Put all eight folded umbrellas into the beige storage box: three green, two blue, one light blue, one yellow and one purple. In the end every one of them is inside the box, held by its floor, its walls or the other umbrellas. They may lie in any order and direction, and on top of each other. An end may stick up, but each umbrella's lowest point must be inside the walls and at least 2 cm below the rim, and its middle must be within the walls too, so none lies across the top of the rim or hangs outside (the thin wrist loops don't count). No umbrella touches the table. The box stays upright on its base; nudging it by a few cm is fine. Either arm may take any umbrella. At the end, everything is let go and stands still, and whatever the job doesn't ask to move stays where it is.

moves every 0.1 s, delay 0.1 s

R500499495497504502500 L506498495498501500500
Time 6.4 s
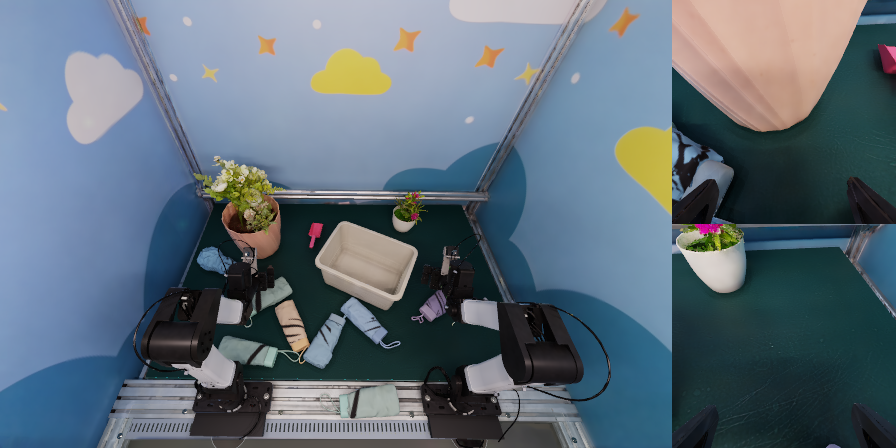C548 R595702379513553584599500485092 L432703379499548588600499502093

R499499491495508503500 L512496490496503500500
R498496485492513506500 L521493481493504500500
R499492482491518507500 L528491475491506500500
R502491480490522508500 L531497469488506501500
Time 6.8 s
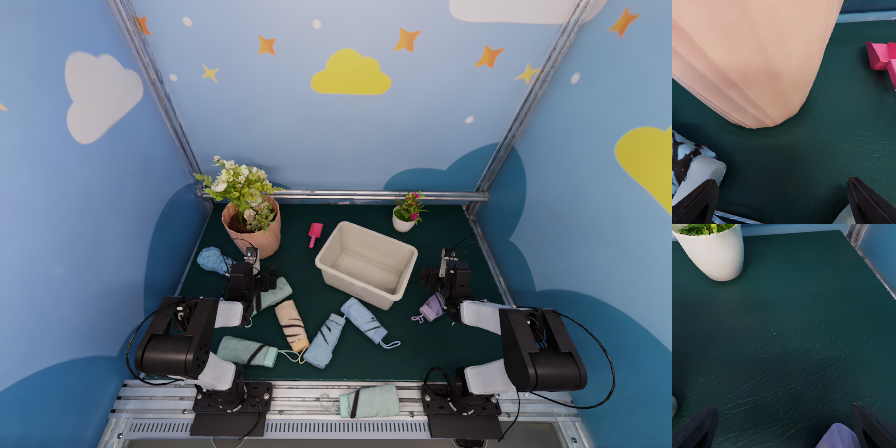C548 R593703375516560579598503479092 L438700375503550586600499497093

R503495476488524508500 L529504465485505502500
R504500472486525508500 L527509463483505503500
R505502470485526507500 L526508463483504503500
R504502469486526507500 L525505464484504503500
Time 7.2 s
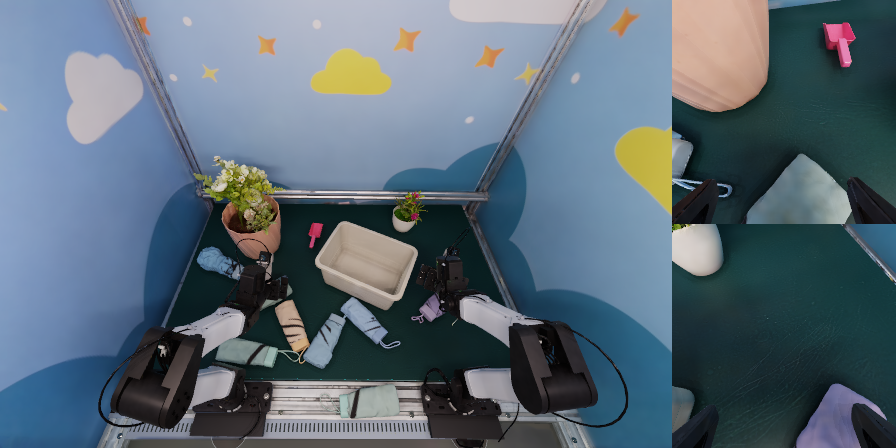C548 R590702368524570567591507460092 L449699365511561579599500487093

R504501469487526507500 L525504465485504503500
R504501468487527506500 L523504464485504504500
R503501468487527506500 L523505464485504504500
R502502468486526505500 L522504464485503504500
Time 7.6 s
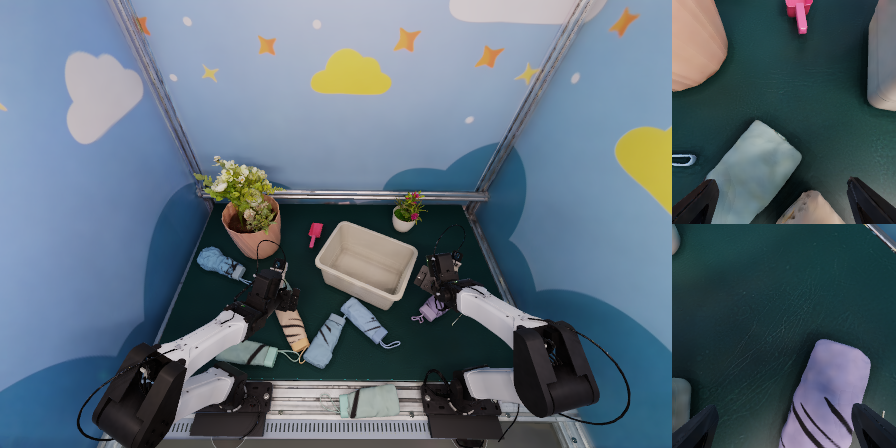C548 R588702361529579554582509443092 L458699356516569570598500478093

R502505467485526505500 L522503464486503504500
R502505466485526504500 L521502464486503505500
R501503467486525504500 L521501464487503505500
R502501474490519502500 L520501465487503505500
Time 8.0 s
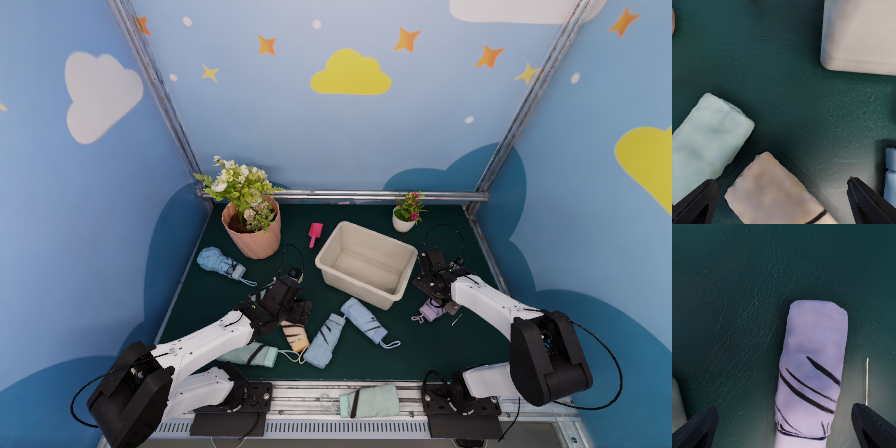C548 R586704352533588534565505424092 L470699343520579557595499468093

R504499482493512500500 L520503464487503505500
R504498488496507499500 L519505464487503506500
R503497493497504498500 L518504464487503506500
R502497496498503498500 L510502476491500505500
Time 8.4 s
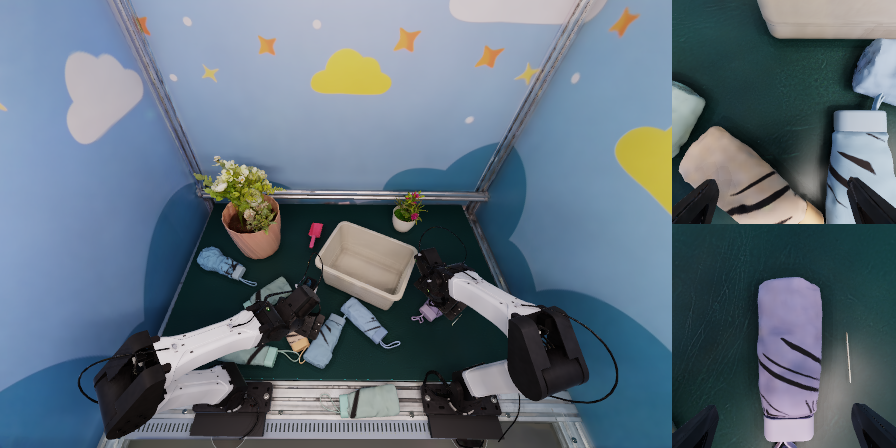C548 R586704348534590527558503418092 L478699334522586547592498460093

R502496498 L508502479492500505500
R502497498 L508502479492500504500
R502498498 L510502479492501504500
R502499499 L508501483494500503500
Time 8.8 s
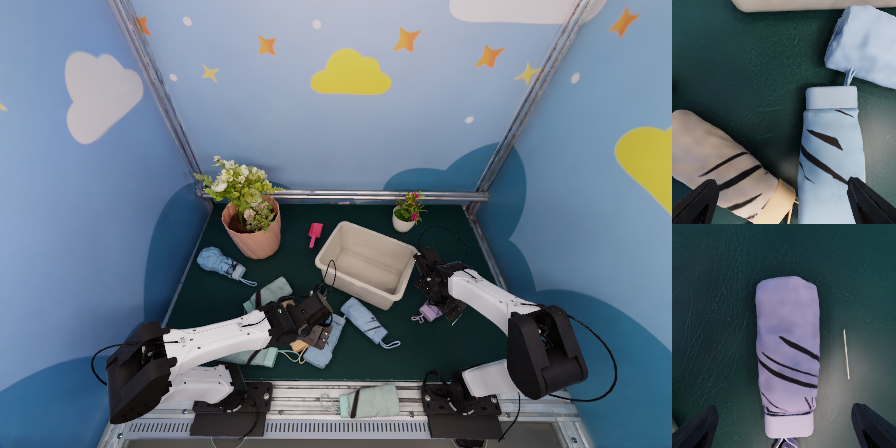C548 R585703347535590525556502417092 L483700326521590538590498456093

R502499500 L505501486495500503500
R502499501 L504501487495500503500
R502499501 L505501488495500503500
L505500489496500503500
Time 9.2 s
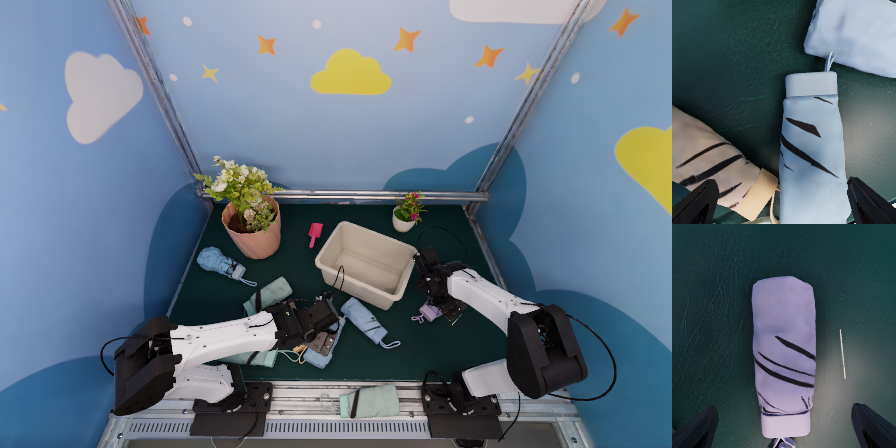C548 R586703347536590525556501417092 L486700322520592535589498455093

L504501490496500503500
L503500490496501502500
L502500491496500502500
L502500491497500502500
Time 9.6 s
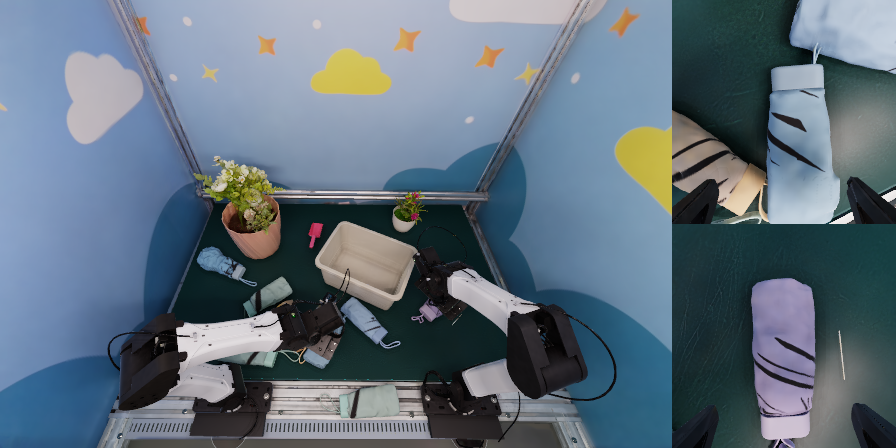C548 R586703347537590525556500417092 L488700320520593532589497454093

L501500493497500502500
L499500495498500503500
L498500497498499502500
L498500498
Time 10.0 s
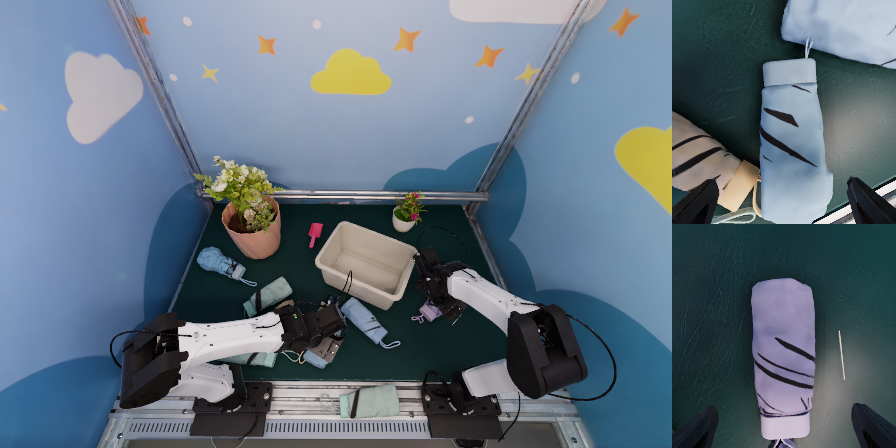C548 R586703347537590525556500417092 L488700319520593531588497453093

L498500498
L498500498
L498500499
L498500499
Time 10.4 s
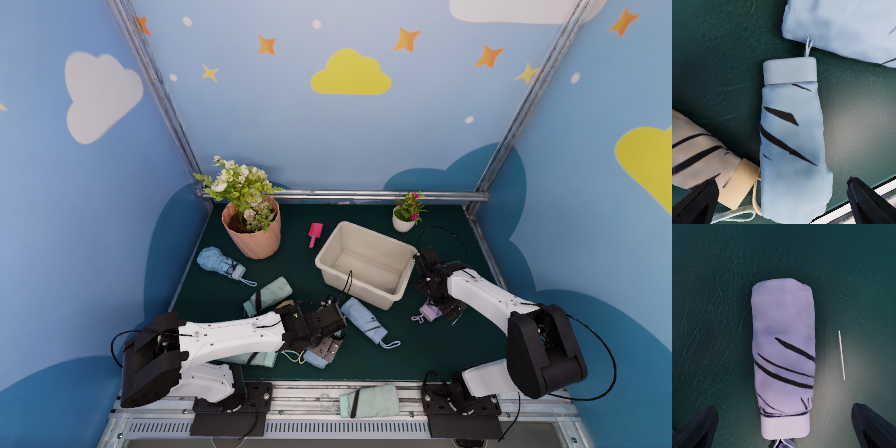C548 R586703347537590525556500417092 L488700319519594530589497454093

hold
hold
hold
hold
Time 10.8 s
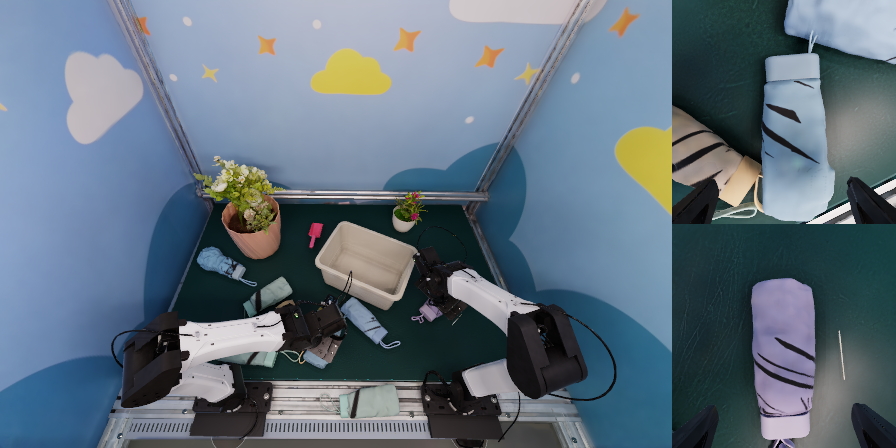C548 R586703347537590525556500417092 L488700319518594529589497454093

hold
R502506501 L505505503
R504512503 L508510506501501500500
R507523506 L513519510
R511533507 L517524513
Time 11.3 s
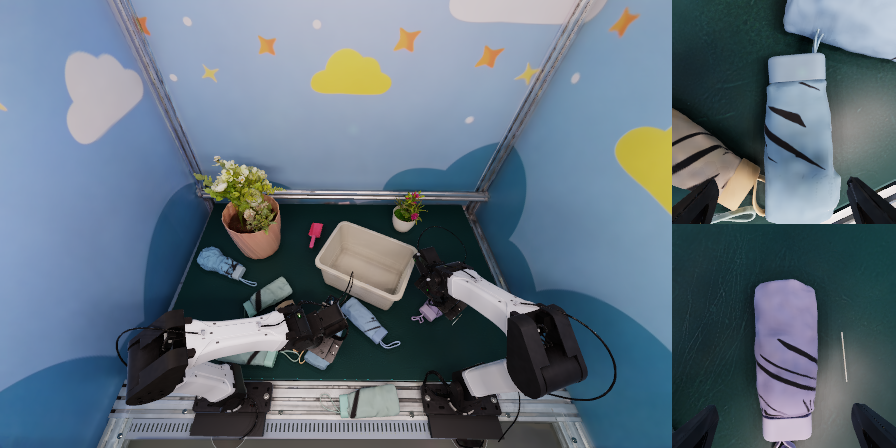C548 R586704348536589526556501417092 L489702319516594529589498454093

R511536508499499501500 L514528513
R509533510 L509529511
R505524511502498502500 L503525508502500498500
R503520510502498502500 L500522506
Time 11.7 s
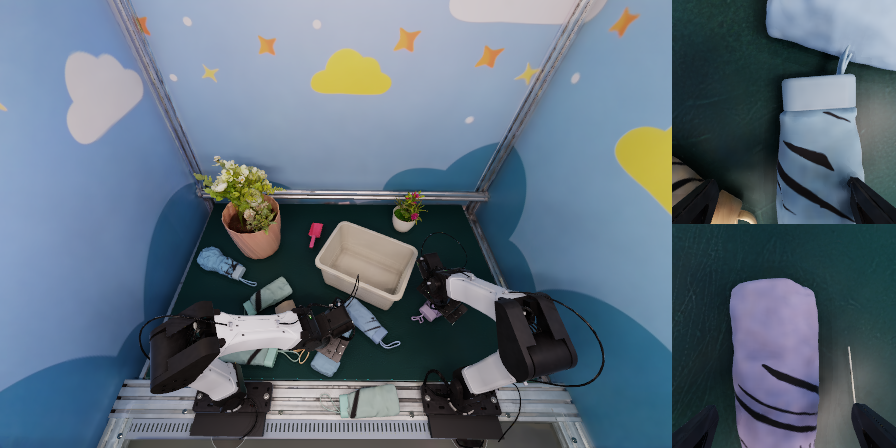C548 R591714349538589524556499417092 L494709322519594530589497454093

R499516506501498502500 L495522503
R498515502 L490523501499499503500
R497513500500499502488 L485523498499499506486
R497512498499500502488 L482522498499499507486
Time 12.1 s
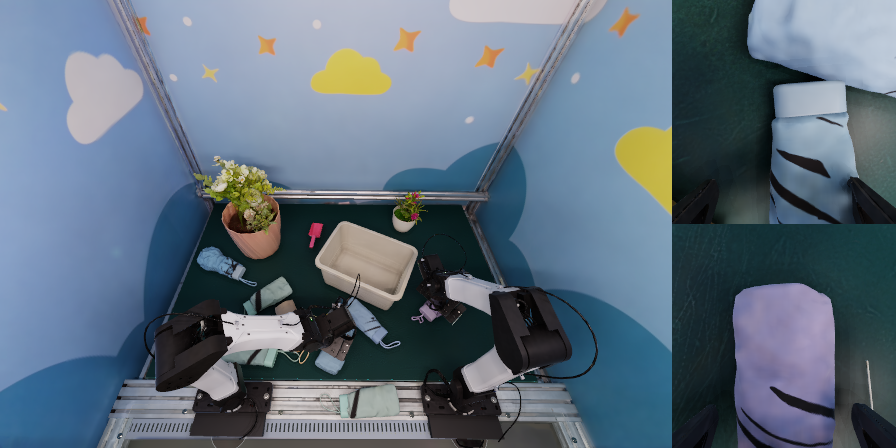C548 R591717351538589526557500418088 L498711323525592531588491454088

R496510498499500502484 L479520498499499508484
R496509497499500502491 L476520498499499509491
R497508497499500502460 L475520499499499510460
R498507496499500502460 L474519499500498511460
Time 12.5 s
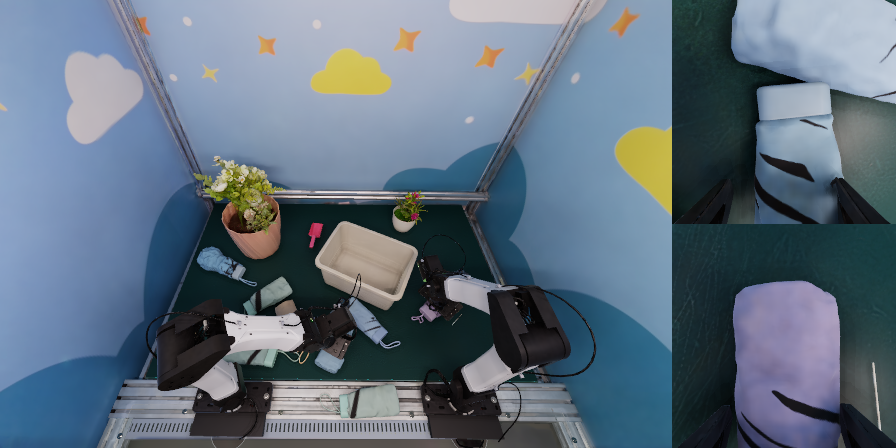C548 R591718351537589527557501418065 L500711322529591530587488453065

R499507497499500502460 L471519499500498513460
R498506497498500502460 L468520498499498514460
R497496496498500502460 L468514498499498514465
R495487496498500502460 L468511494496499514483
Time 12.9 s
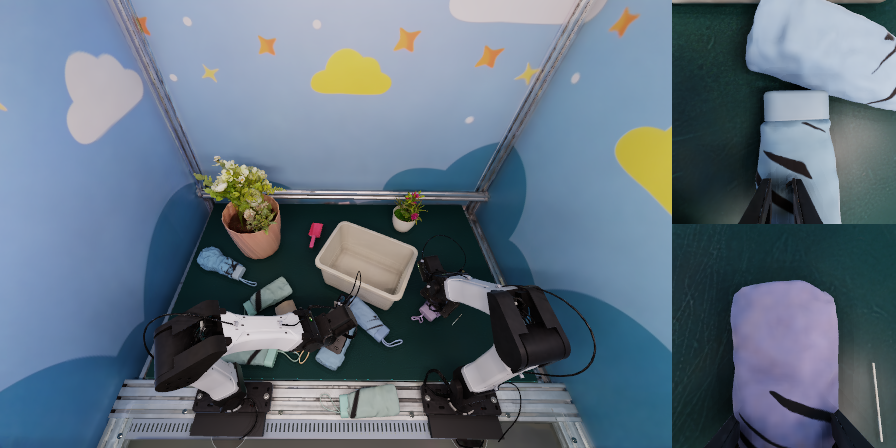C548 R592718351538589527557501418050 L500709325529589535588489454008

R491473493 L470498493496500513500
R487461491 L471486494498499511500
R486458493 L474472499501499509500
R488461494502502502490 L481460505504499505500
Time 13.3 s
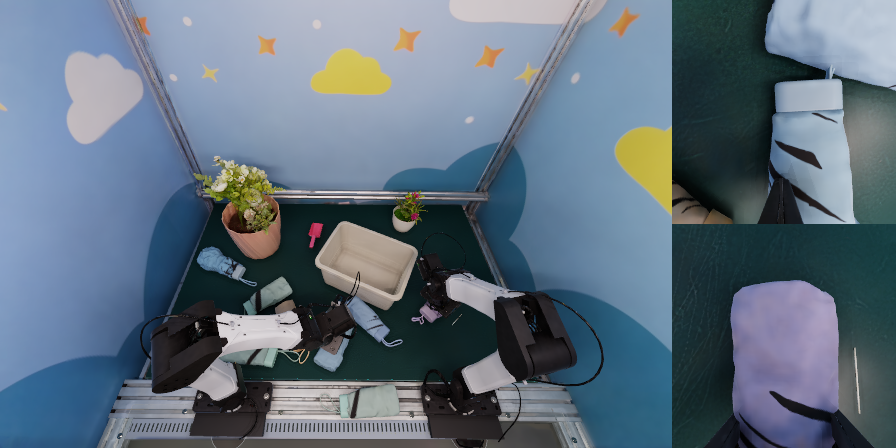C548 R588710349536590526559500419050 L494706323521592532589496455000

R495476494 L489464509506499503500
R498486495 L489476509505499503500
R499492498 L487489506503500505500
R498492502 L488492506503500504500
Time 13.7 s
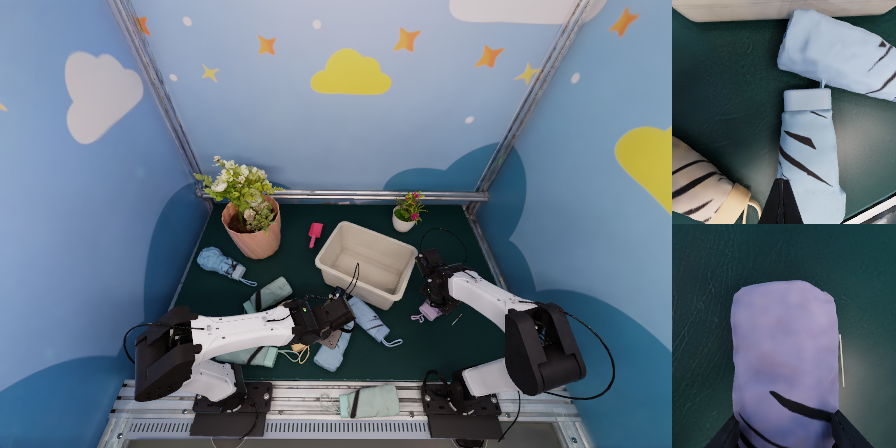C548 R588706346536590523558498418050 L494697324521591535590496456000

R498491505504501501490 L492490507504500502500
R498491506504501501490 L495490508504500501500
R497491506504501501490 L496492507504500501500
R498493505503501500490 L496493507504500500500
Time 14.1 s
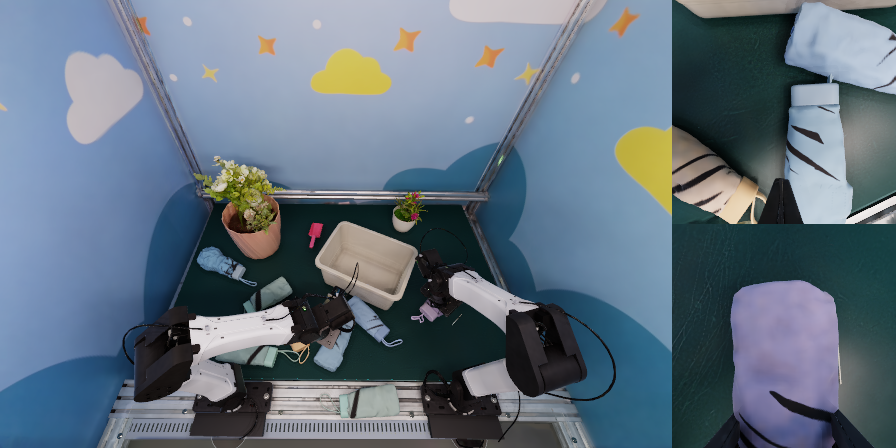C548 R587705346536590524557499418050 L493697324519592535590499456000

R499496503 L496494507504500500500
L496495506503500500500
L496496505
L497498503
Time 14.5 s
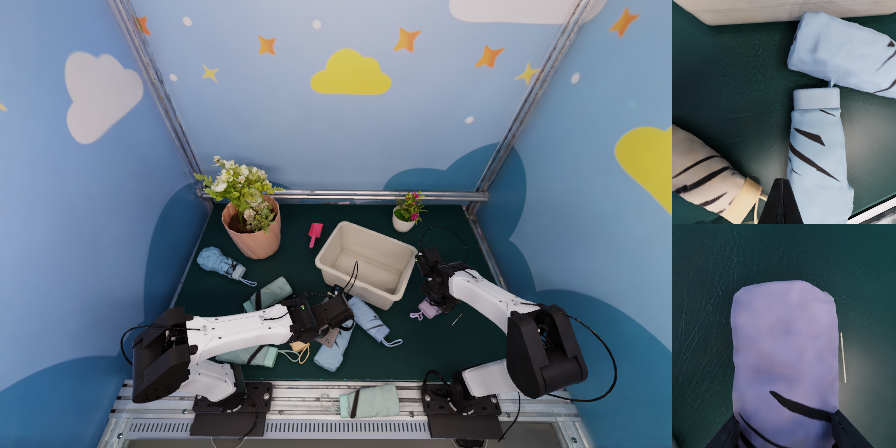C548 R587704347535590525557501417050 L492695325519591537590499456000

L498499502
hold
hold
hold
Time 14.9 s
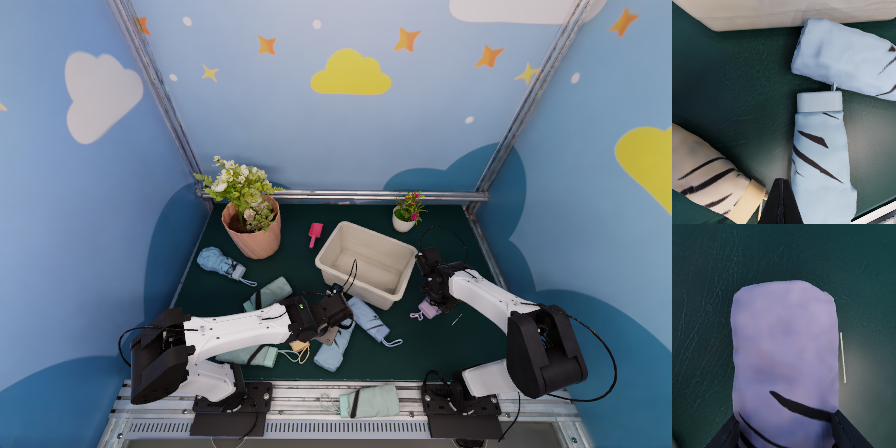C548 R587704347535590525556501417050 L492695326519591538590500456000

hold
hold
hold
hold
hold
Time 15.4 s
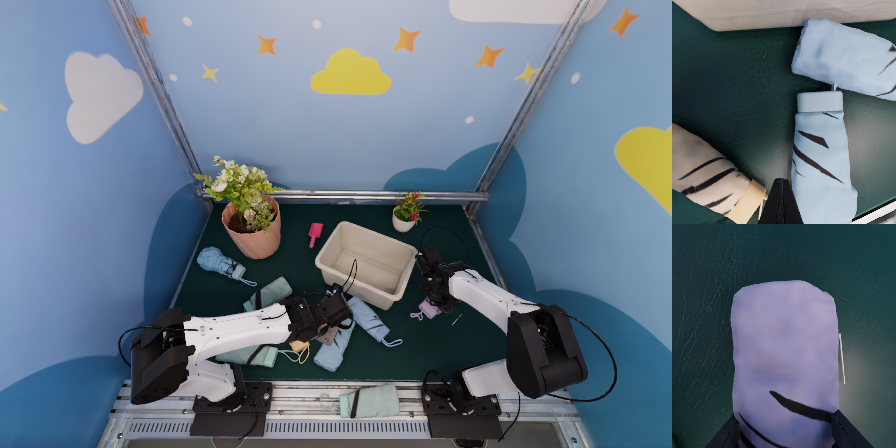C548 R587704347536590525556500417050 L492695326519591538590500456000

hold
R497490501500497501490 L500501499500500500540
R494480502499495501490 L500501499500500500540
R489467504499492501490 L503505497500500500540
R485461504497489501490 L506508496500500499540
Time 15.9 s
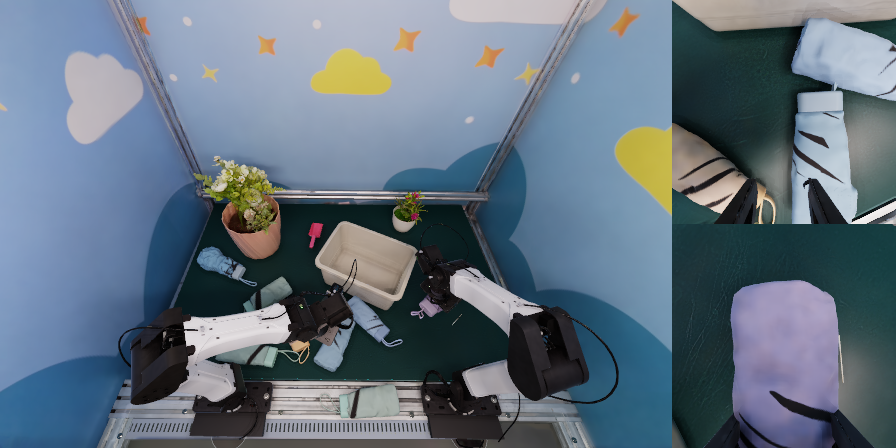C548 R586698349535589528558502419050 L492695326519591538590500456044

R484462500495488501490 L509511495500501499540
R482465498493487501490 L514516494500501498530
R480468497492487501490 L518520493500500498513
R477468498492487501490 L519524492500500497505
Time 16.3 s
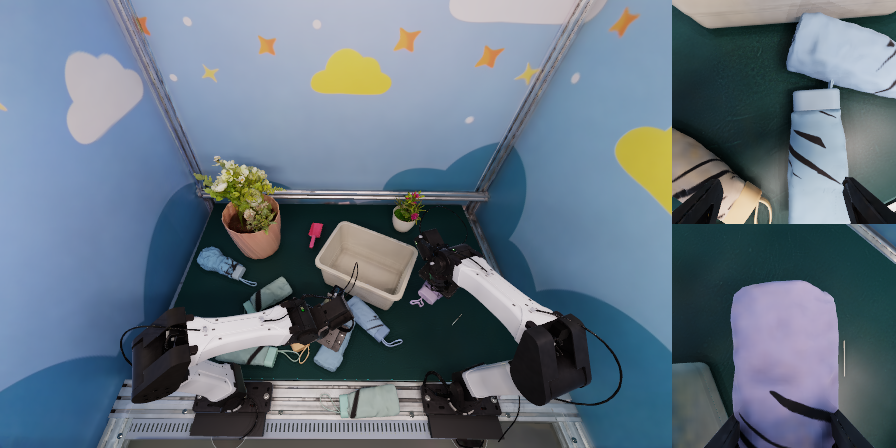C548 R581683353532589533566503425050 L494698324520591537589500454092

R473473501491487500490 L519526493501500497500
R470479503490486499490 L519528494501499496500
R474489501490488499490 L517524496501499497500
R471494502490489499490 L513526497501499497500
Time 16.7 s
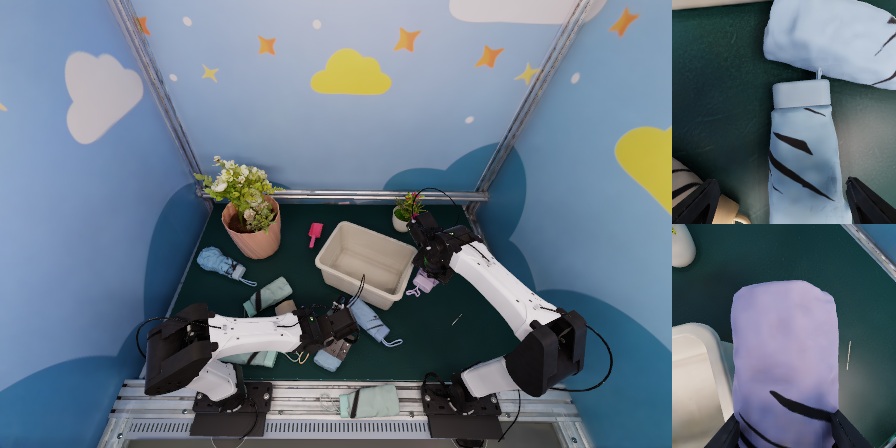C548 R573672357529589535575502434050 L497706322521591537588499453092

R468496504491489498490 L510527498502499497500
R461500510492489498490 L507525498
R458505512493489497490 L506522498
R459512513493490496490 L507515499
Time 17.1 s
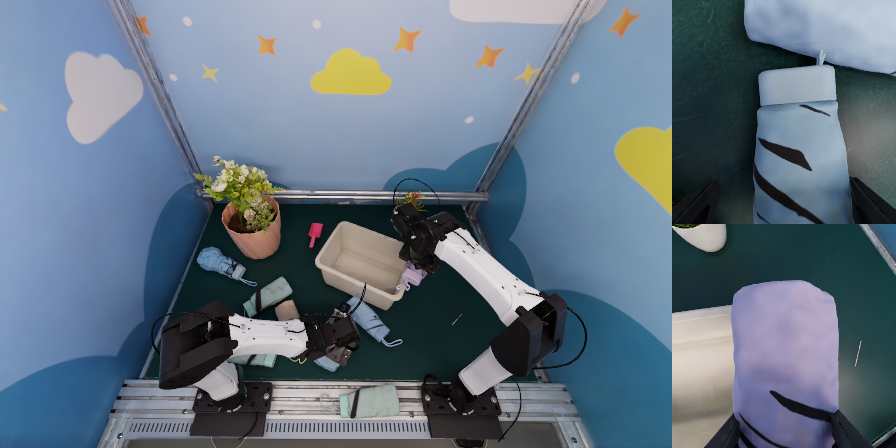C548 R562668361527590535582498442050 L498713321521590537588499453092

R461516513493491496490 L507513499
R464523513494492495490 L505512498501499499488
R467528513495493495490 L504511498500499500488
R472535511495494495490 L502510498500499500484
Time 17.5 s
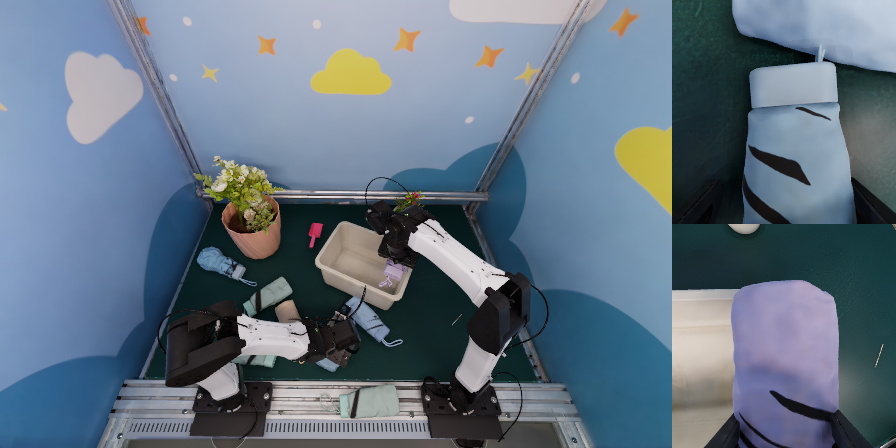C548 R550672366527590533587492451050 L499716321522590538588498453081

R475540511496495496490 L501509498500499500490
R480544510497497497490 L501507498500499500460
R485547508497498497490 L500507497500499501460
R492552505496500497490 L498506498500499502460
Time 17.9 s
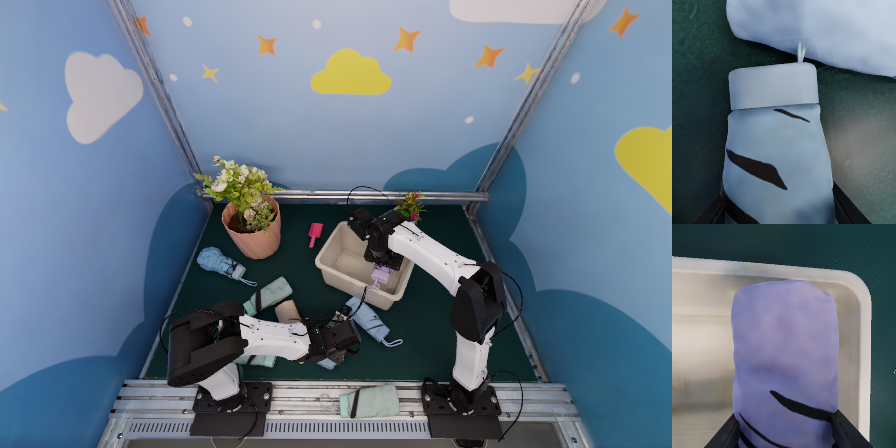C548 R543681368528590532588489454050 L500716321524589539588497453054

R496555502496501497490 L499505498499499501460
R500554500496502498490 L498495499500499502460
R502552499497502498490 L497486500500499502460
R503550498498502499490 L495474501
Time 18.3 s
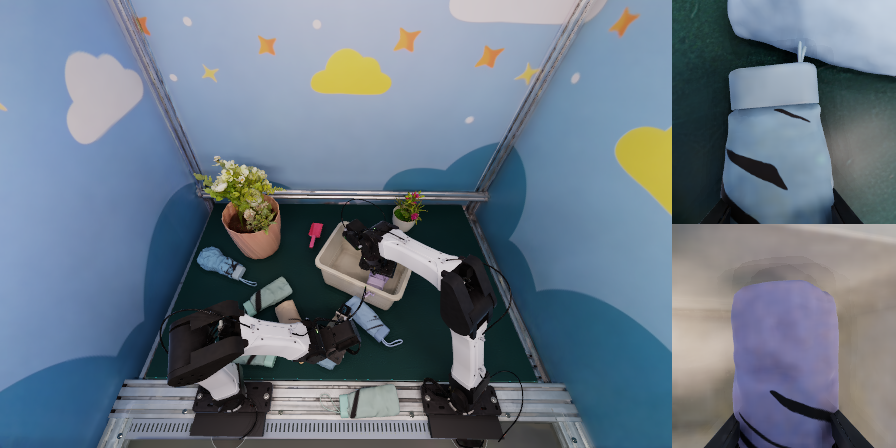C548 R542696369530591529588485454050 L499715321522590538588498453051

R505550497498503499490 L495463502502499501490
R507547496498503498490 L498453507504499499490
R507545497499503498490 L498449510505498499490
R506534497 L497463509504499500490
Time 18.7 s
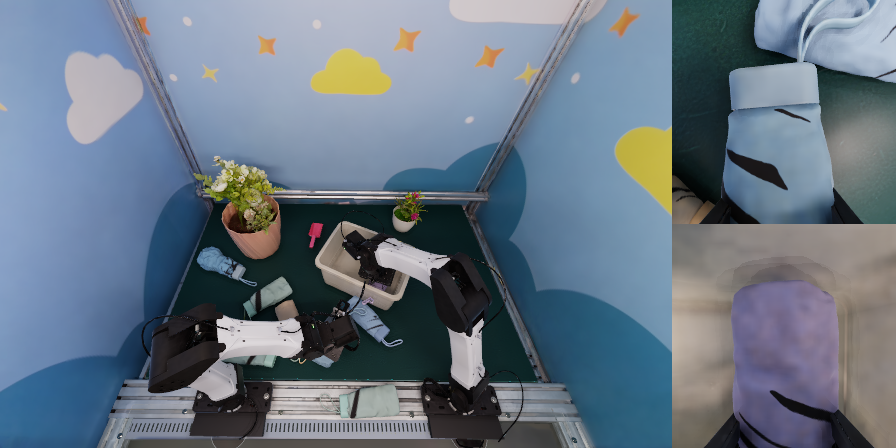C548 R543706368531591528587485453050 L497706321522590539589498454051

R506529497 L497472508504499502490
R507526497 L497478507503500502490
R507524495498501498490 L500482507503500501490
R507523493497501498490 L503484507504500499490
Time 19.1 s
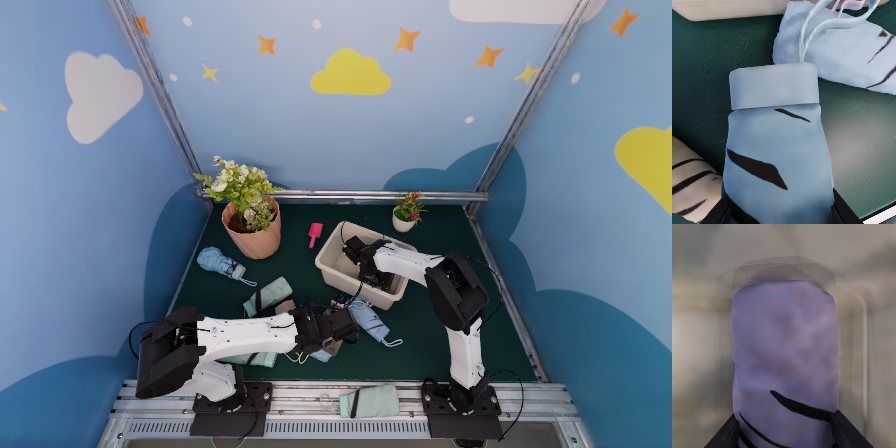C548 R543711369531590530587486453050 L495699322519590540589501455051

R506520493497501498490 L505487506504500498490
R506519492496501498490 L506489506503500498490
R506517492496501497516 L507488506503500497490
R507516492496501497516 L508488506504500497490
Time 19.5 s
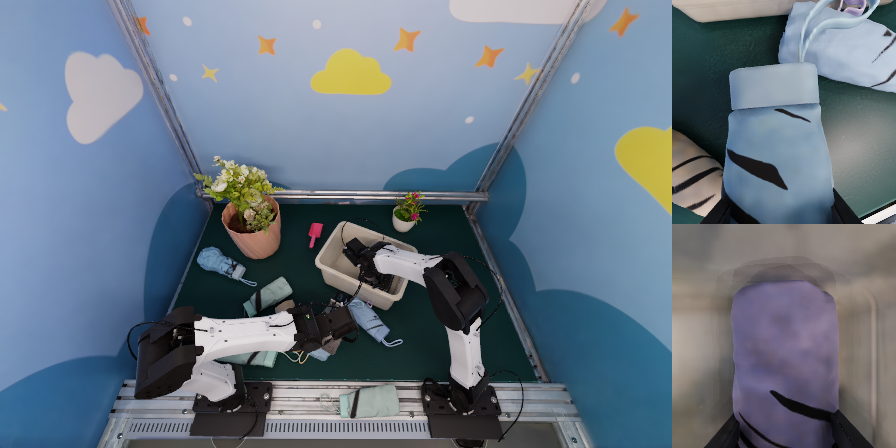C548 R543713369530590531587487452051 L494698323518590540589502455051

R508515493496501497515 L508489505503500497490
R508514493495501497500 L505493504503500498490
R505505494495500498500 L503496502
R502497496496499498500 L502499501
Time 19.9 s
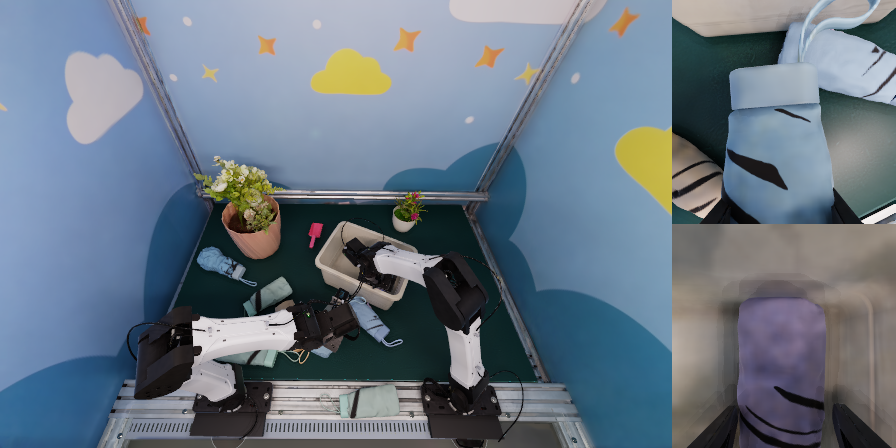C548 R543712369531590532587487452065 L496696324520589542589502455051

R498483499497498499500 L502500500
R496472501497496499500 L502500500
R498478499496496499500 L502500499
R498474496496493500528
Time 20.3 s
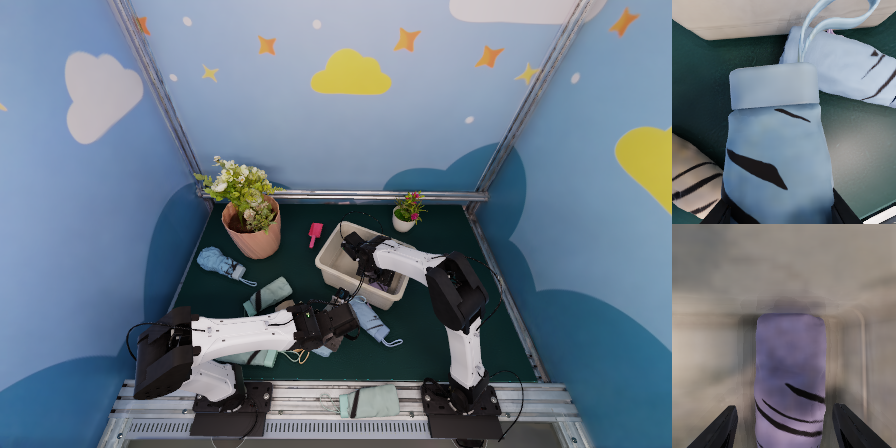C548 R541704373530589534587489453065 L496695324520588543589502455051

R498471494495491500528
R496470494494490500516
R494465491495486502500
R494465484494483502500
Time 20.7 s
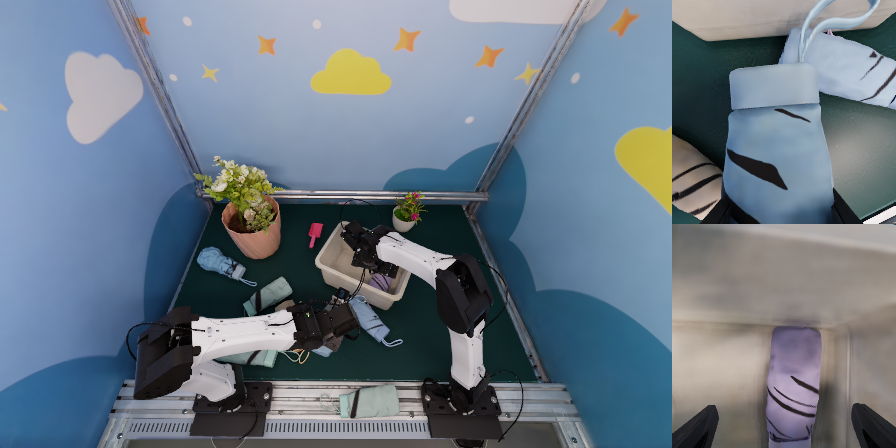C548 R539693375527588538591491459092 L496695324520588543589501455051

R495468479493481502500
R495469473493478503500
R496472468493476504500
R498482469493478503500
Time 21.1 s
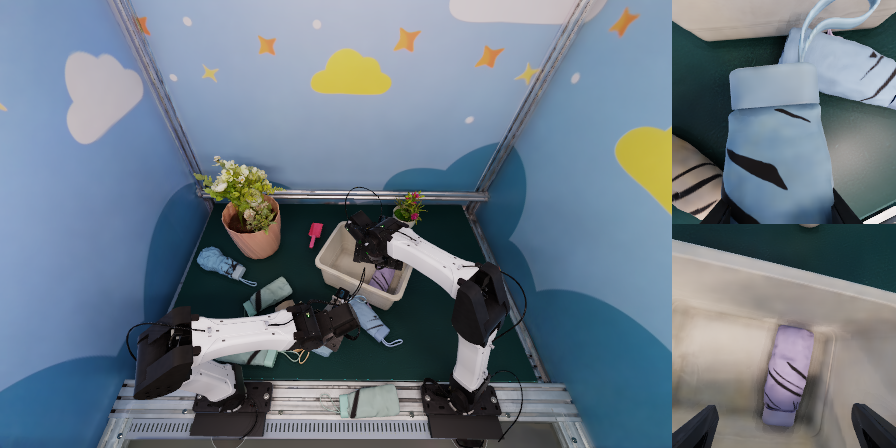C548 R539679371518588543596493474092 L496695324520588543589501455050

R501489463493477502500
R503496459493475501500
R501504466492479501500
R500501465494478503500
